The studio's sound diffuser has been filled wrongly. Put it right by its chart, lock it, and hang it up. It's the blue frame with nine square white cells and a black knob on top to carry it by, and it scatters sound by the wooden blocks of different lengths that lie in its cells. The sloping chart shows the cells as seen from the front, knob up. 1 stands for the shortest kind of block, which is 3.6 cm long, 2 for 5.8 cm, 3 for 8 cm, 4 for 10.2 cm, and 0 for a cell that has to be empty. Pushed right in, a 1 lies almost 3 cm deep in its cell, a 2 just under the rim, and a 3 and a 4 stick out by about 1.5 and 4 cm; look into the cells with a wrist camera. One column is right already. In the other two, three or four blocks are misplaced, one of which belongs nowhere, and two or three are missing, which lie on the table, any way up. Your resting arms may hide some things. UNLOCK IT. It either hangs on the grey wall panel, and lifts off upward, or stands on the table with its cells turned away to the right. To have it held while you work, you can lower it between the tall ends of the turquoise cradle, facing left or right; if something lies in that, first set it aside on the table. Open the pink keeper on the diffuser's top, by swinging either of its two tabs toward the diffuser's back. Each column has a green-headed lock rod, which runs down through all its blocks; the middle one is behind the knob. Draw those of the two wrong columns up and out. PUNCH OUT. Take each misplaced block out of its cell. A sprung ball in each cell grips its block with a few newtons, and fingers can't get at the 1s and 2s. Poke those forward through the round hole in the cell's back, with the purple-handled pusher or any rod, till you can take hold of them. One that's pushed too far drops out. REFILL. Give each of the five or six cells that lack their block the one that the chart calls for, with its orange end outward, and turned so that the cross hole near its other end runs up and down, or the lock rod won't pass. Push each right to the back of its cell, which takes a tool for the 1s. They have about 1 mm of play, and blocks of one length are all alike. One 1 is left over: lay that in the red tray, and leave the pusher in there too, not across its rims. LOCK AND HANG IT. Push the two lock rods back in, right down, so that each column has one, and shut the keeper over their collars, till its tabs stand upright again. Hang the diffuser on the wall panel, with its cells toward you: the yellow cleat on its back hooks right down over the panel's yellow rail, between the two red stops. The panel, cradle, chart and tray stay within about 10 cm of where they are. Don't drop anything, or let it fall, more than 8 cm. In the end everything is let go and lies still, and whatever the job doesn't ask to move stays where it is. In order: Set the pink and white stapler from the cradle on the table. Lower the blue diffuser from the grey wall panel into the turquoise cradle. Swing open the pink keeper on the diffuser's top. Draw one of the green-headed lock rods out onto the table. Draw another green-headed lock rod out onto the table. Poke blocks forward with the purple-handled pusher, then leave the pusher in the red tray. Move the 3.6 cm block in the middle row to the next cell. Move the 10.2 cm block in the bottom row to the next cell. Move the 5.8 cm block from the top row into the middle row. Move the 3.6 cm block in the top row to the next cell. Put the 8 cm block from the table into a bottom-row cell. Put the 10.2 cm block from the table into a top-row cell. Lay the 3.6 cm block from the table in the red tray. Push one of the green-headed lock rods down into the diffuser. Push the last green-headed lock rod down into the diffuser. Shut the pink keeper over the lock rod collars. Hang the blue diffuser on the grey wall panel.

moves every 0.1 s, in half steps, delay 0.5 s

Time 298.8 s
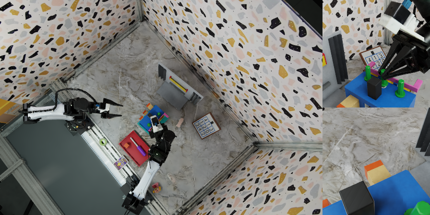C581 R490817286468548581593501536010 L451794294599506490490500401047

hold
R500502500500500500519
R500502500500500500519
R500502500500500500515
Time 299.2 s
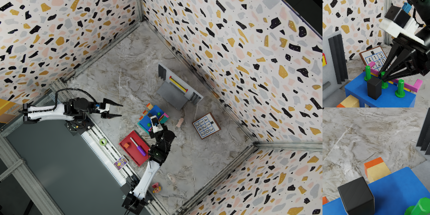C581 R490818286468548581593501536010 L451794294599506490490500401047

hold
hold
hold
R503496486497500501500
R504490472497498501500
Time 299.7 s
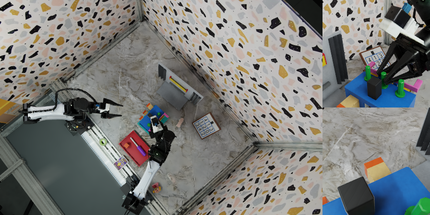C581 R490818286468548582593501536027 L451794294599506490490500401047

R512476451
R521462436503500499500
R530466427510506499472
R532478424514510499472
R533510422518518501489
R538526430522526501500
R532532444525530501500
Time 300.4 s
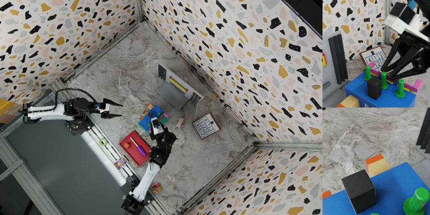C581 R492815281468547582594501535027 L451794294599506490490500401047

R528524463528532500500
R514512487532534497500
R505510503533538498500
R497512514531540499500
